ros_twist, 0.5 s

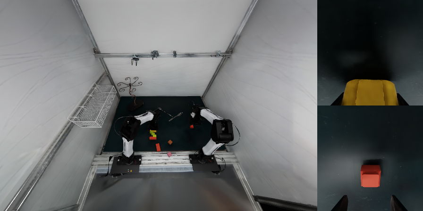R 296 -298 64, 0 1 -100, -4 -100 -1, 55. L 246 111 31, -19 -3 -98, -2 -100 4, 63. Camera -133 65 886, 64 -1 -77, -2 -100 0

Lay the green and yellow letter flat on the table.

right_twist: {linear: {x: 0.000, y: 0.000, z: 0.000}, angular: {x: 0.00, y: 0.00, z: 0.00}}
right_gripper: {position: 0.056}
left_twist: {linear: {x: 0.000, y: 0.000, z: 0.000}, angular: {x: -0.01, y: 0.00, z: -0.01}}
left_gripper: {position: 0.023}
